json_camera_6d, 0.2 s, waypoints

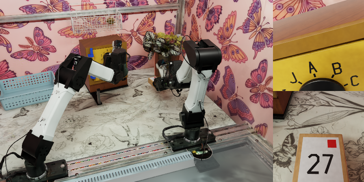R 115 -43 1294, -40 -2 91, 89 -24 39, 48. L -144 -176 1286, -42 -46 78, 87 2 48, 43. Camera 715, 0 -86 -51
{"right": {"position": [0.115, -0.043, 1.294], "rotation": [-0.214, -0.970, -0.113, 0.890, -0.242, 0.388], "gripper": 0.048}, "left": {"position": [-0.144, -0.176, 1.286], "rotation": [0.241, -0.886, -0.397, 0.875, 0.021, 0.485], "gripper": 0.043}}

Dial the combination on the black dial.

{"right": {"position": [0.115, -0.043, 1.294], "rotation": [-0.214, -0.970, -0.115, 0.890, -0.242, 0.387], "gripper": 0.004}, "left": {"position": [-0.144, -0.172, 1.289], "rotation": [0.312, -0.884, -0.348, 0.852, 0.097, 0.515], "gripper": 0.039}}
